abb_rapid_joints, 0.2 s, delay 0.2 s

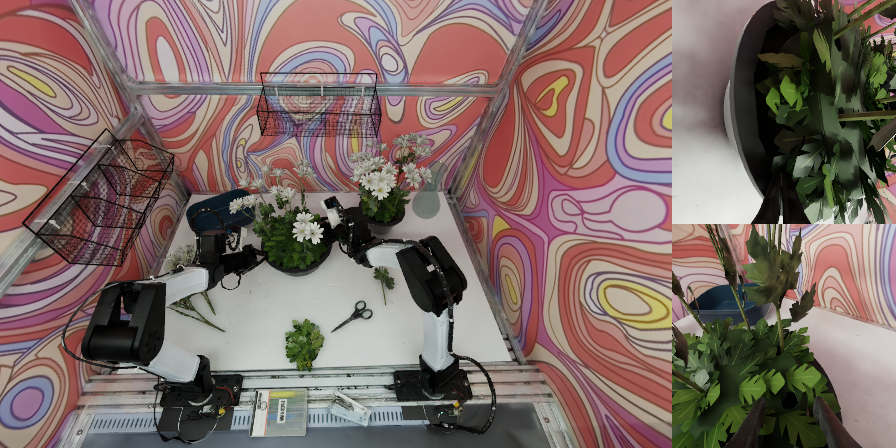R joints 29 113 64 31 -17 5, 462 0 136, 66 69 -31, 67 -72 -17, 31. L joints -5 87 38 8 36 -33, 364 176 90, 55 -64 -54, -5 -67 74, 4. Camera -145 -34 857, 64 -2 -77, -2 -100 1
T_ROB_R: MoveAbsJ [29.0,113.0,64.1,30.5,-17.1,4.6], vmax, fine, tool0;
T_ROB_R: g_MoveTo 31.2;
T_ROB_L: MoveAbsJ [-4.9,87.5,38.4,7.7,36.0,-32.9], vmax, fine, tool0;
T_ROB_L: g_MoveTo 4.4;

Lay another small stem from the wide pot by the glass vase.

T_ROB_R: MoveAbsJ [29.1,118.1,67.1,43.5,-20.3,4.7], vmax, fine, tool0;
T_ROB_R: g_MoveTo 31.1;
T_ROB_L: MoveAbsJ [-5.0,88.3,37.5,4.6,34.7,-33.3], vmax, fine, tool0;
T_ROB_L: g_MoveTo 3.3;
